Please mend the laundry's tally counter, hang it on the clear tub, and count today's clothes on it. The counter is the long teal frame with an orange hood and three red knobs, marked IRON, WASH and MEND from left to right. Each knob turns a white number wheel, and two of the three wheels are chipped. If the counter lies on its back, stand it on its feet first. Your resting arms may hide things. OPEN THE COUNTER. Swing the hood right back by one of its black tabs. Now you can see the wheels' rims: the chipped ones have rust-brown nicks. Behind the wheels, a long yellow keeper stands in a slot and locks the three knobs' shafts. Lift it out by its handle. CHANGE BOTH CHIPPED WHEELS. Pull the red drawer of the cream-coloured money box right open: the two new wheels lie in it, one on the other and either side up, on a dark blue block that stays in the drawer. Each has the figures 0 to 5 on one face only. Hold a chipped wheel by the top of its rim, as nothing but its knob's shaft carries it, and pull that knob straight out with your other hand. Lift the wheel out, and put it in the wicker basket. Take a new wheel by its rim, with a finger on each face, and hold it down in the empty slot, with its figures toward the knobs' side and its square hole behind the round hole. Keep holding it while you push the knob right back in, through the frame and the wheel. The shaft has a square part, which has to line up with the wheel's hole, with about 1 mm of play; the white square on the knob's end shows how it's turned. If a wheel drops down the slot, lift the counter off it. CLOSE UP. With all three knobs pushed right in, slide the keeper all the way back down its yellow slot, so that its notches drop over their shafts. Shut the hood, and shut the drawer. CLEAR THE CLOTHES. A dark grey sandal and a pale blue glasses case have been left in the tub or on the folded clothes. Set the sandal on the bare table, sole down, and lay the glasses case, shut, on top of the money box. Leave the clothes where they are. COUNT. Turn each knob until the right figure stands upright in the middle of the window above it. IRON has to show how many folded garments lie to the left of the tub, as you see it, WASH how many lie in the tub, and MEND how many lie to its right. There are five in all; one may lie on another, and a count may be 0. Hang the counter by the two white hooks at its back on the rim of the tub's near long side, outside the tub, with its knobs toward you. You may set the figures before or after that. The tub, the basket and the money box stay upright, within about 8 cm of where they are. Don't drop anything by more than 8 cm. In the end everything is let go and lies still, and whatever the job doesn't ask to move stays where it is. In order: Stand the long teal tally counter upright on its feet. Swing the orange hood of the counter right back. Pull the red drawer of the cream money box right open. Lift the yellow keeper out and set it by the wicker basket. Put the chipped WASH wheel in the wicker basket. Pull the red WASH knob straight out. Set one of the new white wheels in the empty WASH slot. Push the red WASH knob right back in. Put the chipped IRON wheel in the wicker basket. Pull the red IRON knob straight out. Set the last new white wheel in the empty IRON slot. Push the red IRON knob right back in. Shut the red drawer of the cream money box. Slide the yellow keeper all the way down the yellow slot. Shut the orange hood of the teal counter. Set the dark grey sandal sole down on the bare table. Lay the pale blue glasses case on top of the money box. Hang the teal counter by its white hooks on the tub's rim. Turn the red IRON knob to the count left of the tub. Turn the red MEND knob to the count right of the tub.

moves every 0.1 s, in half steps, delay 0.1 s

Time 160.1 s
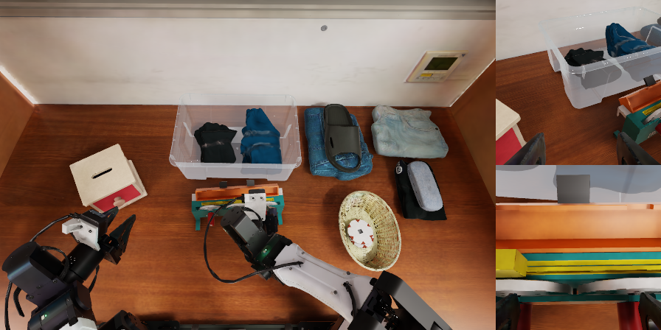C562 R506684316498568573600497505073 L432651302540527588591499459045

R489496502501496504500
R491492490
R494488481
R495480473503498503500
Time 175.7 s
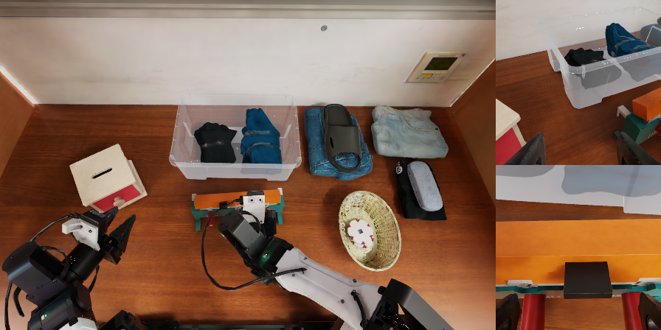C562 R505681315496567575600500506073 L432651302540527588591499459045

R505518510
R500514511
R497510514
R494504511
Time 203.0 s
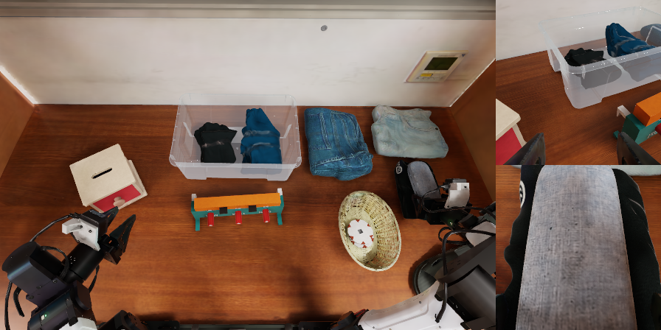C562 R639691329498564577600500502088 L432651302540527588591499459045

R502498501503500499464
R504478501503500497483
R505456504503500497491
R507424505504500495491
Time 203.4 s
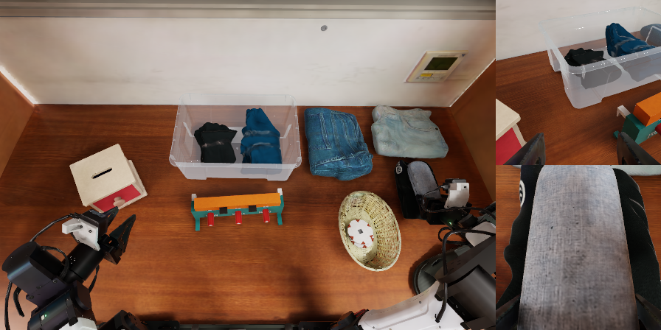C562 R639691328498564577600501502062 L432651302540527588591499459045

R512390509507500492491
R517348512509500486490
R526312518513500481490
R522290523516498480490
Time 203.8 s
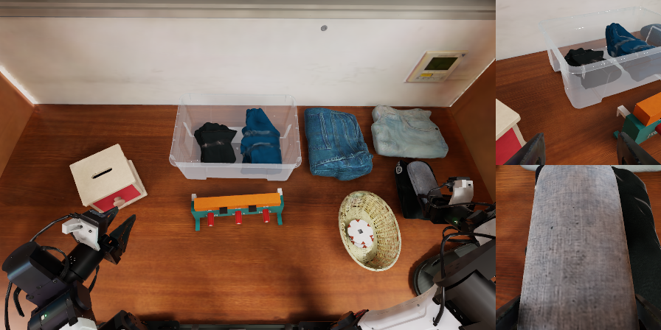C562 R638682327494568573600507501062 L432651302540527588591499459045

R513288522515496482490
R459332538514482486490
R409374557510470489490
R363414568510456491490
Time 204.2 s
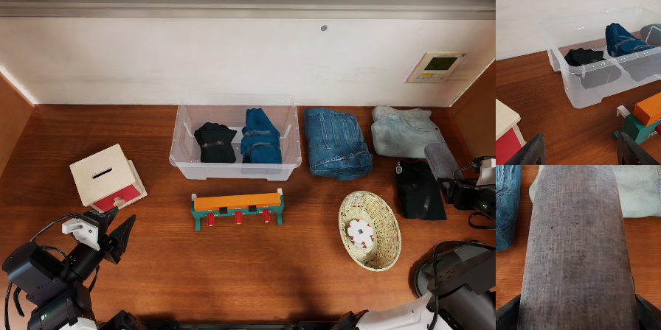C562 R633662331490568573600507507062 L432651302540527588591499459045

R350428569512450490490
R347430558516448486490
R340432549517446489490
R335436534516446491490
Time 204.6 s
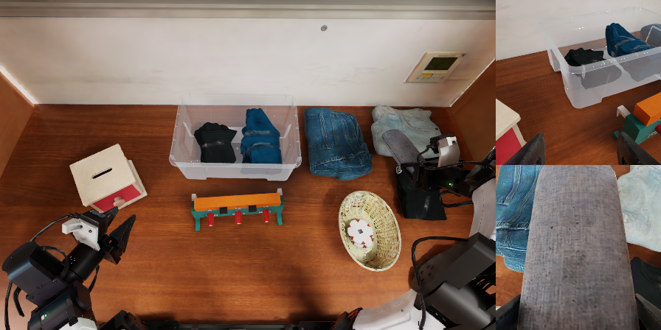C562 R608660342472569567594506533062 L432651302540527588591499459045

R328444523515444495490
R327450508514444497490 L499498502
R326452499516444497490 L497496501503498499500
R326452486515444499490 L515484512499514502540
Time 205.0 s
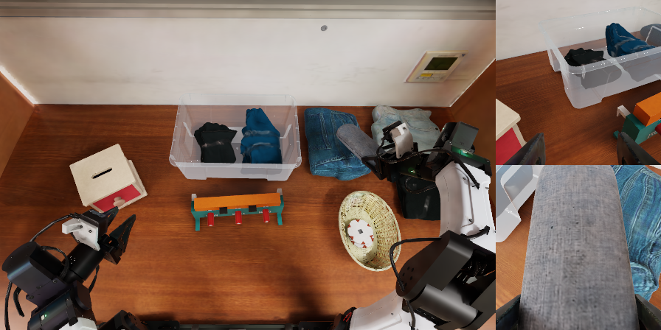C562 R579659346455570556581505559062 L432651302540527588591500459045

R328450476515442501490 L532474522495528502540
R330450464516442502490 L567460537493558508521
R332450454518442504490 L594448545496580516500
R335450438515442505490 L617450547504598518500
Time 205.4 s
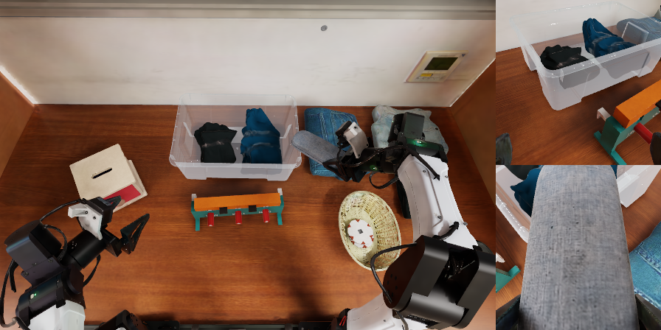C562 R551659342440570539559506580062 L441648307561535571578490439087

R340450432515442505490 L629452544515606518500
R346452419516440508490 L636462534526610511500
R352452410516440510490 L643466528533610501500
R364452400514442509490 L616476514538590495500
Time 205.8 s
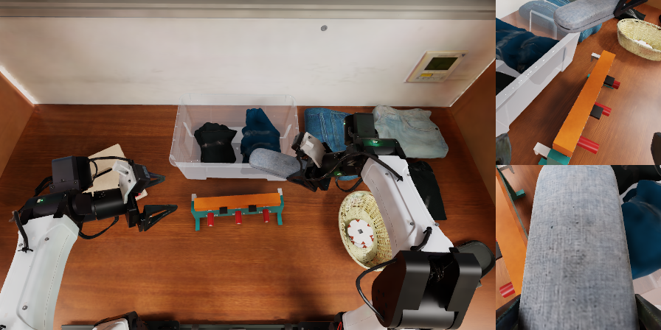C562 R525657330431570518531507595062 L464645313589541522531483407087

R375452398513444511490 L590478505540570489500
R407454415513454511490 L549478501536540489500
R433458433512464513490 L526480505529522491500
R466460460513478511490 L509484503517508493500
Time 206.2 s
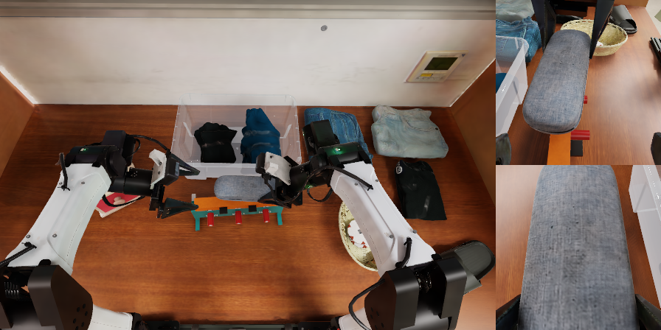C562 R507656316428569500505506600062 L474644313593537501503496400087

R482460474511488510490 L508488503510504495500
R491460484509494512490 L508490503506504496500
R492462487509494512490 L508490501502504494500
R491462484507494511490 L508492503504502495500
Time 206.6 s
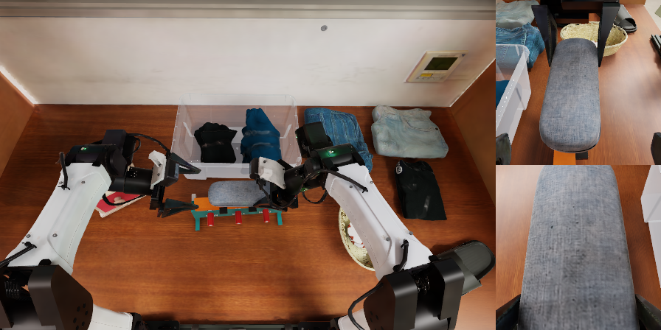C562 R506656316427569499503505600062 L475643313593536501502498400087

R493462485507494511490 L504496501
R493466489507496509490
R493478495506498506490
R496490499
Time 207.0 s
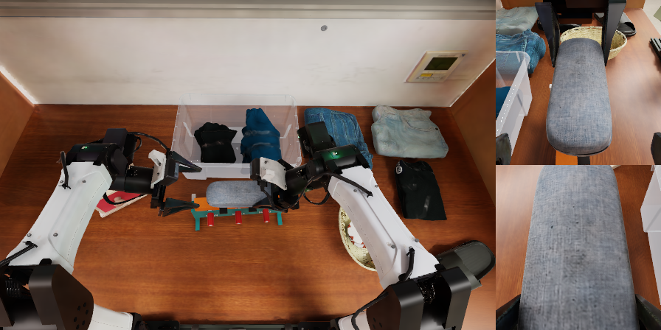C562 R506651314424566500501502600062 L475642313594534501501499400087

hold
hold
hold
L515520493496502499500
L528534487494504498500
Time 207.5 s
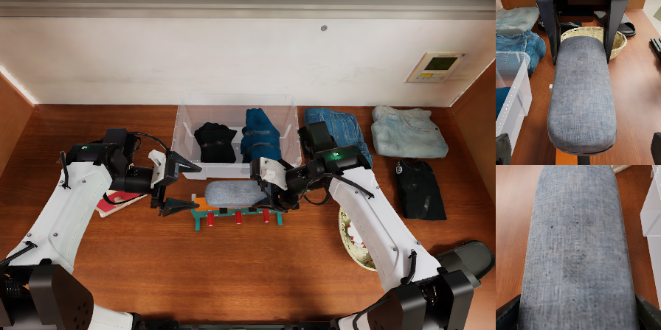C562 R505651314424565500501502600062 L476642314594534501501501400087

L526534480490504498500
L525524484490500498500
L525518490
L526514486492498499500
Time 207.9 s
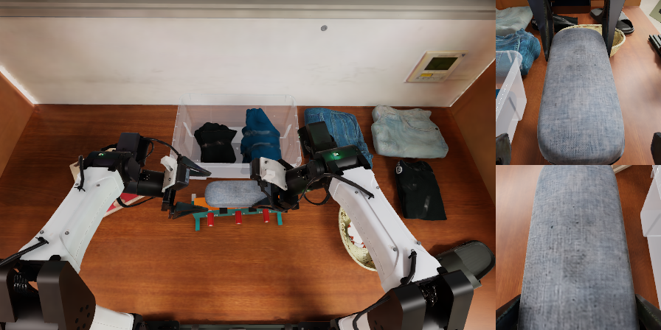C562 R505651314424565499501502600062 L481649313594533498498501400087

L520504486491498501500
L516500491494496500500
L513498494496496501500
L513500492493496502500
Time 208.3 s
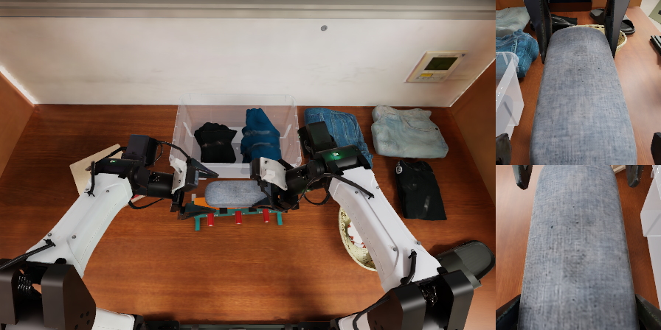C562 R505651314424565499501502600062 L485650313595532498498499400087

L513500494495496502500
L512500496497494501500
L510500495497494503500
L503500492494496504500
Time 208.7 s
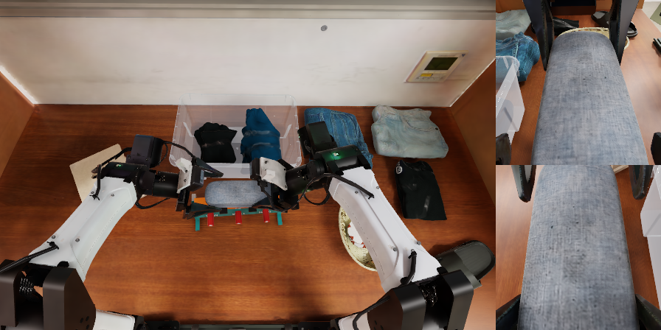C562 R505651314424565499501502600062 L488650314595531499499500400087

L499500491494496504500
L496500494
L496500494
L496500494
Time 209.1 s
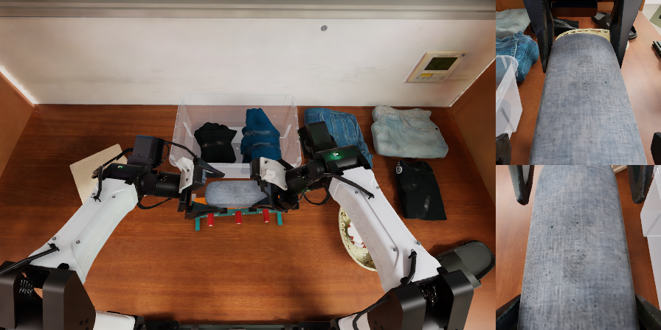C562 R505651314424565499501502600062 L488650314595531498499498400087

L496500494
L496500494
L498500495
hold
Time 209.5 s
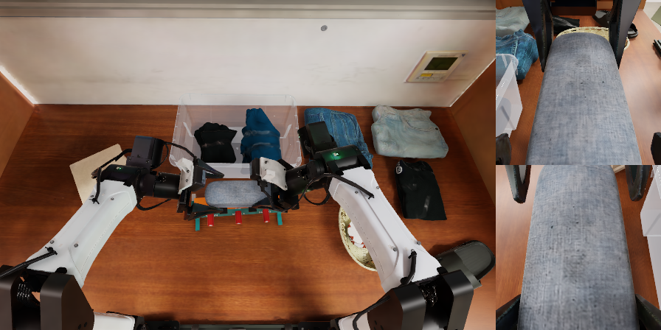C562 R505651314424565500501502600062 L488650313594533499500498400087

hold
hold
hold
hold
L500500500501500498465
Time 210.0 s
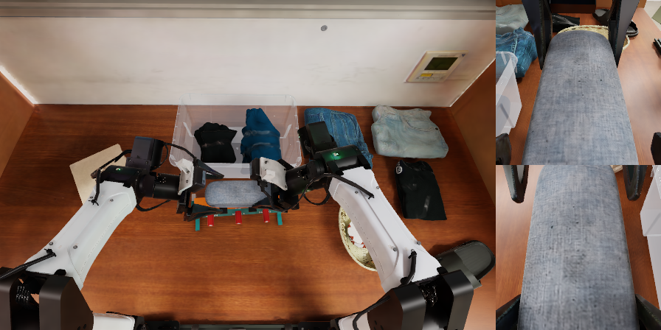C562 R506651314424565500501502600062 L487651313594533500500497400087

L500500500501500498465
L499498502503500499483
L500498500501500498492
L500498500501500498492
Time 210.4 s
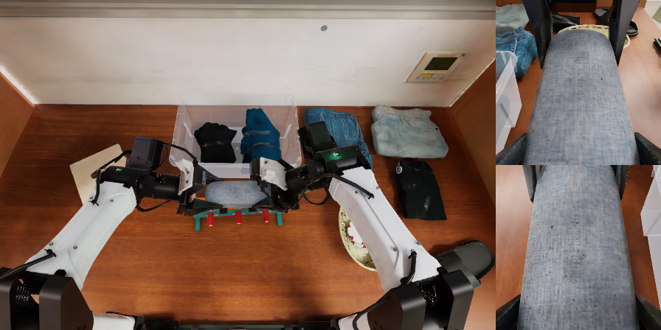C562 R505651313424565499501502600062 L487651313594533500501497400061

L499498502500500500492
R499500504500500500529
R498498506502500501529
R516484510502502501517 L501496504
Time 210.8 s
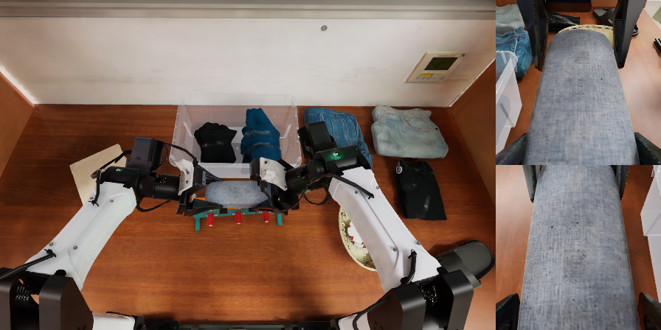C562 R505651314424565500501501600089 L487651313594533500501497400061

R531470513504504501500 L501494509503498499490
R561448507504504501500 L481488512
R589436500504504501500 L459480513
R607450498510528508460 L425480526506490500490
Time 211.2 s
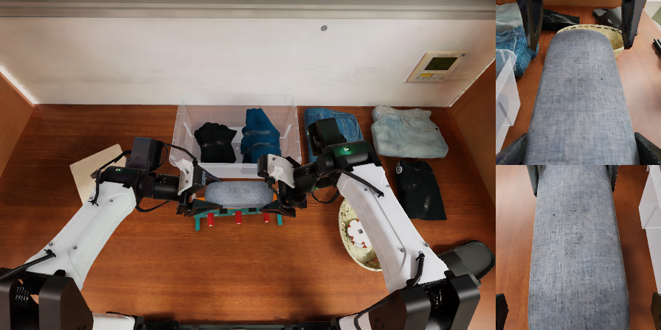C562 R514646313425567499505507600089 L485650311594535499502491400061

R615470499519550513460 L399484549515484499490
R621492482517572519464 L381502565515472499490
R618502474509584527482 L373514580517462500490
R610520465505588534491 L365520581510454502490
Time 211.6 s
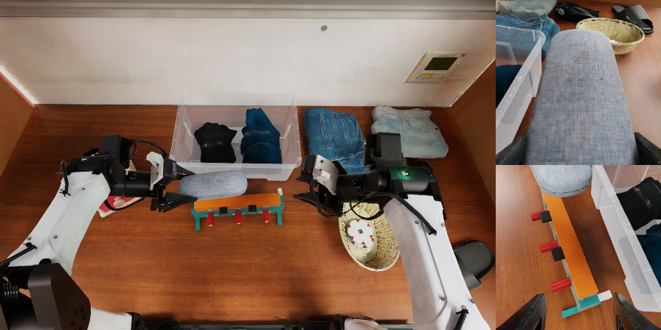C562 R538643313429556543544488589033 L463649322591536520522498403061

R606534460502590541500 L358524574502450501490
R598546452504586548500 L351530559494446498490
R590550450507582551500 L346536549488444498490
R566542458506562549500 L344538533485444495490
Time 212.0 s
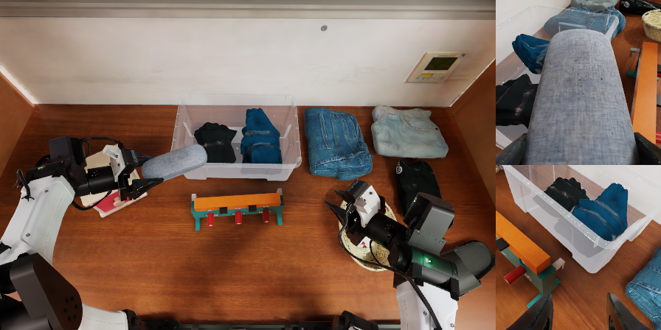C562 R554647307449538577579485560032 L441651331582535545547504412061

R547530470505546546500 L343538524484444492490
R524520485498524535500 L340538508484444490490
R510518491490512526500 L339538497485444488490
R504512495492504516500 L345544487485444488490
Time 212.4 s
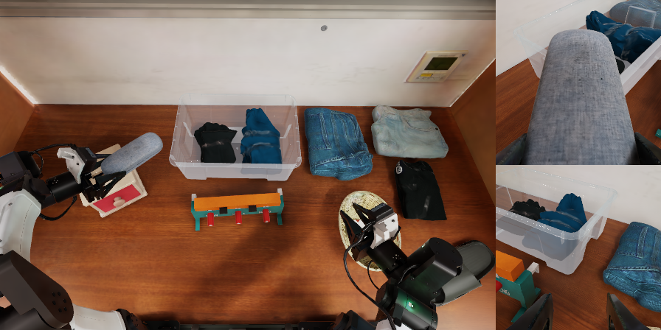C562 R559649304459526587590495544032 L413653334564535569572504431061

R505512498494504511500 L350552480486446486490
R505514498495504507500 L398578482486462484490
R505514498496504505500 L443602488486478484490
R504510499 L481596495488490487490
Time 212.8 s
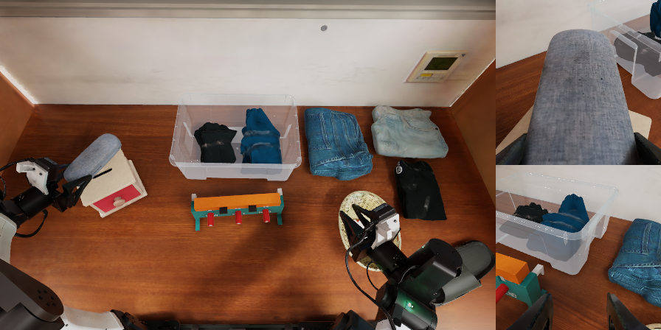C562 R560650304459526587590500543032 L394663332547535581586500450061

R504504499 L492574499493494491490
L492548499497496497490
L494542500495496496490
L494536498495498496490
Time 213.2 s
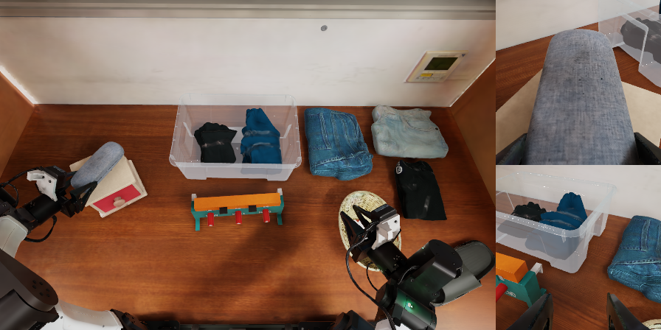C562 R560650304459526588591500542032 L394668332546535581587500451061

L494530498496498494490
L495526496495498496490
L495522496495498496490
L495522496495498496490
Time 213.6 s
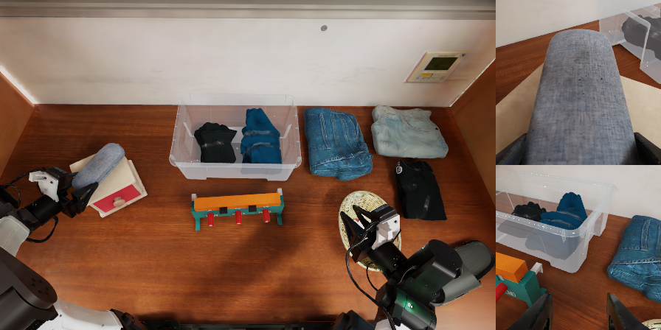C562 R560650304459526588591500542032 L393670333546536581587500451061

L495522496495498496490
L497520497
L497512497
L496504499
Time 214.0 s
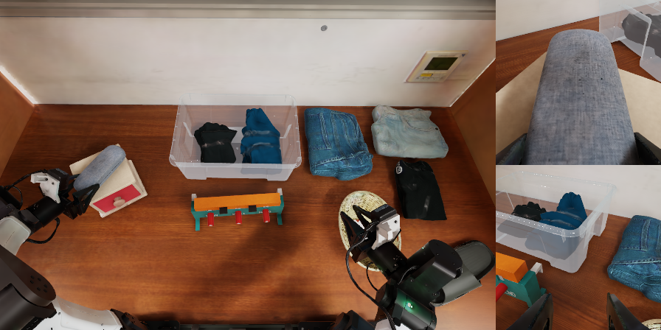C562 R560650304459526588591500542032 L393672332546536581587497451061

hold
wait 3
L499500502
L499502502
R499498502 L497500503502500501528
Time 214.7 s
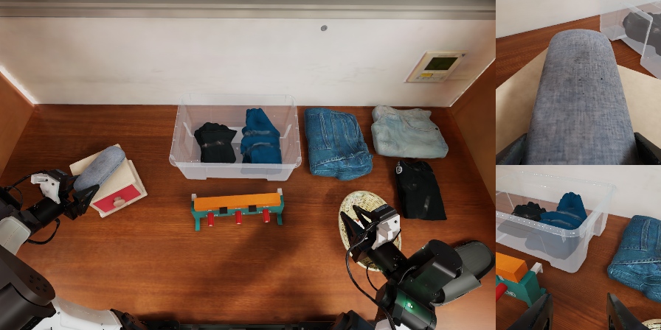C562 R560650304459526588591500542032 L393672332546537581587497452061

R499496502501500503500 L496498505504498501528
R485482518497488497516 L484486490504498501517
R468470535492474493516 L478478473
R439460563484452479508 L468460459501498503500
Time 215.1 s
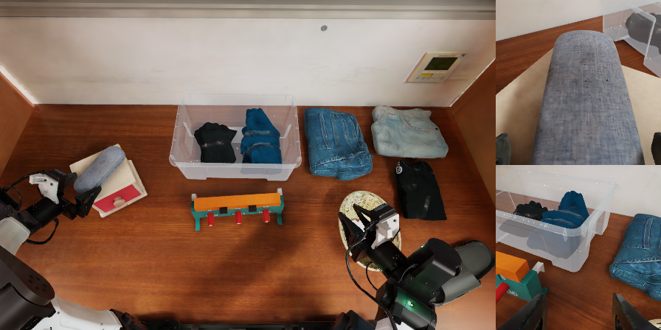C562 R558651305454529584588505547047 L392673330546537581588493454087

R420452582484438462500 L461436460510502512500
R401478586488426451500 L466420464515506518500
R394504583494420445500 L474408467518508521500
R384530567501414443500 L515396469519510524500
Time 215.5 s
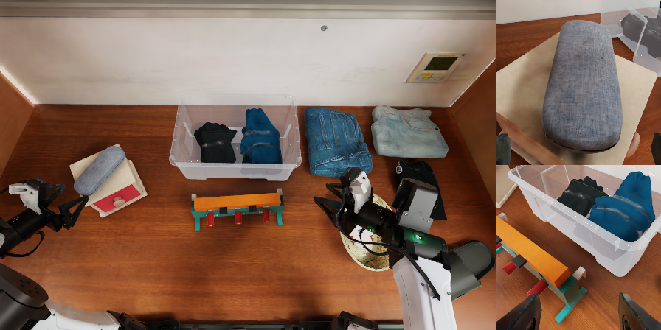C562 R540650316430551550562509578047 L387667322546538580588487455087

R378548554504410446500 L554390468519510524500
R380562533509410452500 L604398465516508521460
R384568520511410457500 L642424460510504514460
R416556508514426467500 L662458452505500504465
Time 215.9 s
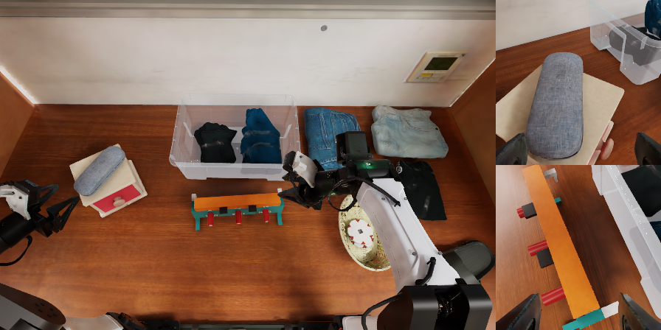C562 R518661321428569509519507598047 L399652315544536582587503451049

R441542504516442474500 L659478447500494494483
R474520508516466485500 L643502441499488485492
R485504512514480490500 L629516442500486477500
R494498511511490493500 L592522457498484471500
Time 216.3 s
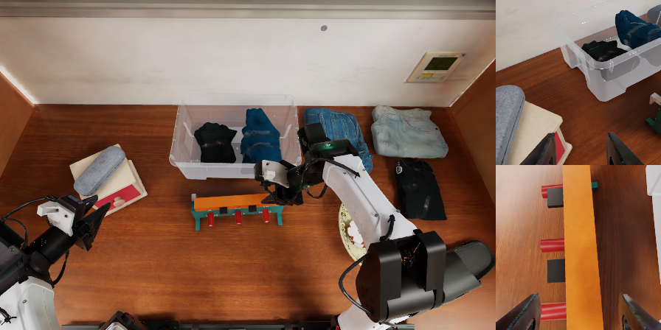C562 R512666320434575496496502600047 L425649306543530585587512452032

R494496511508494496500 L560520470494484468500
R493496508505496498500 L526514486490486475500
R493496508503496497500 L510514495488490481500
R493496508 L504508501493492489500
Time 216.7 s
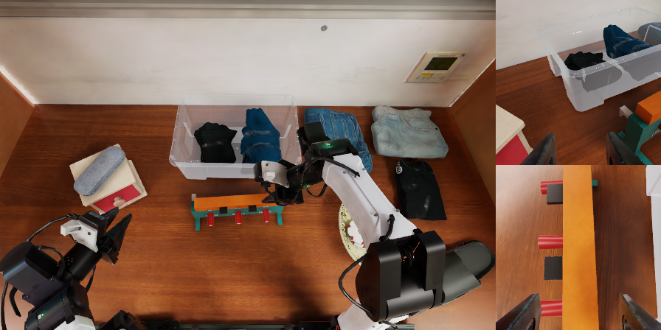C562 R512666321435576496494500600047 L432650302541525588590502457032

R496500505 L504508499496496494500
L504506499
L503506499
L503504499
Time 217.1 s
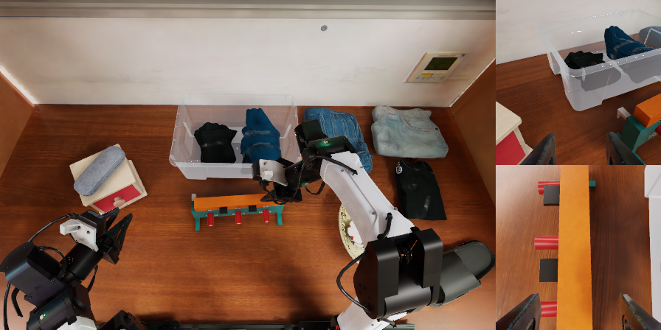C562 R511666321435576496493499600047 L432650302540525588591500458032

L503504499
hold
hold
hold
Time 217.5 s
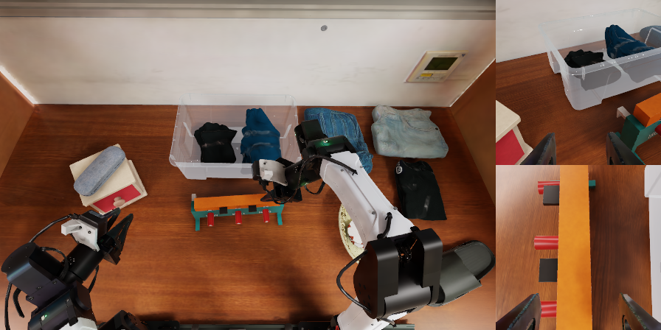C562 R511666321436576496493500600047 L432651302540526588591499459032

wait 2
R500518494498500499500
R500536487496500501500
R500556483494500500500
R500568483491500501500
R499552485491500501500
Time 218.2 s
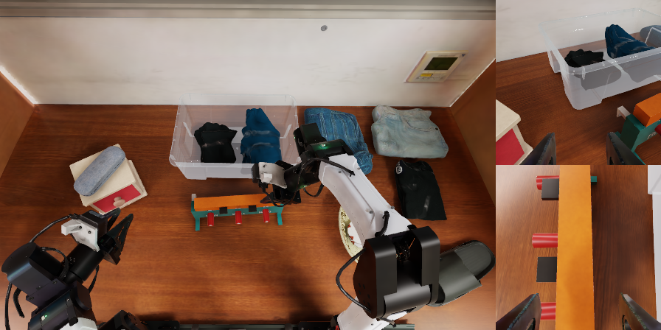C562 R511672321436576495493501600047 L432651302540526588591499459032

R501546485494500500500
R500542489
R500536487
R501536485
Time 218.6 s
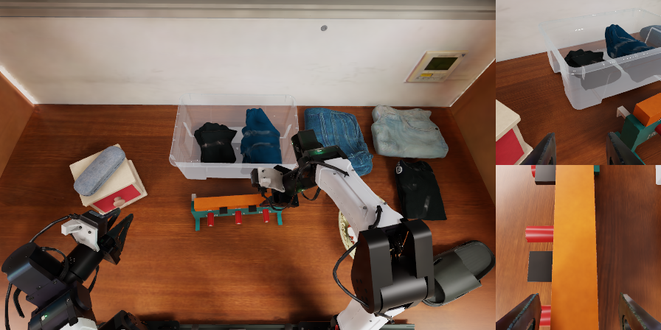C562 R511676321436576495493501600047 L432651302540526588591499459032

R500536487
R500536487
R501534485
R502530488
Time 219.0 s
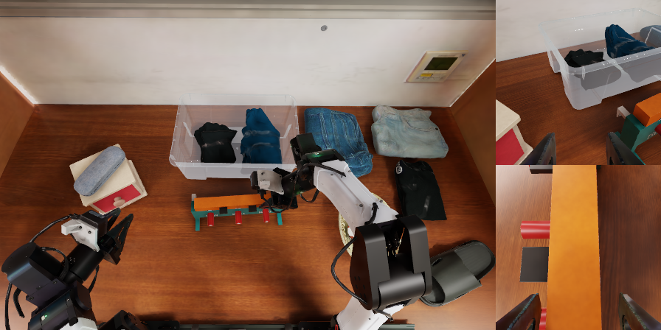C562 R511680321436576495493500600047 L432651302540526588591499459032

R502530490497500501500
R502532490
R502532488
R503526486
